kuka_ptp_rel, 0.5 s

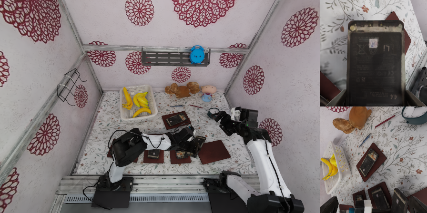R joints -9 58 57 -45 -26 38, 289 -271 241, 69 34 -64, -29 -68 -67, 91. L joints -62 112 67 -1 14 -42, 196 -157 74, 10 -72 -69, -48 -64 60, 73. Camera -135 67 876, 64 -1 -77, 1 -100 2

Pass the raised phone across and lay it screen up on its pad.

R: PTP_REL {A1 0.82, A2 -3.38, A3 -12.35, A4 17.49, A5 -8.29, A6 11.53}
R: GRIP(91.8)
L: PTP_REL {A1 4.52, A2 -5.93, A3 -11.53, A4 14.27, A5 5.05, A6 -12.31}
L: GRIP(31.7)
